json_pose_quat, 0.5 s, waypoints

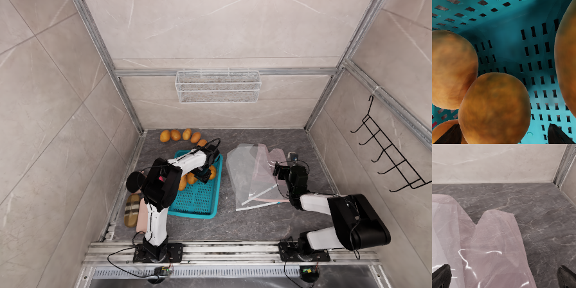R 374 -300 122, 94 -13 -32, -13 -99 5, 92. L 348 169 56, 18 33 -93, -39 -84 -37, 75. Camera -128 60 879, 65 0 -76, -1 -100 -1
{"right": {"position": [0.374, -0.300, 0.122], "rotation": [0.055, 0.811, -0.038, 0.581], "gripper": 0.092}, "left": {"position": [0.348, 0.169, 0.056], "rotation": [0.182, -0.959, 0.213, -0.053], "gripper": 0.075}}

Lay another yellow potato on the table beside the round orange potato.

{"left": {"position": [0.349, 0.179, 0.036], "rotation": [0.185, -0.958, 0.215, -0.049], "gripper": 0.071}}
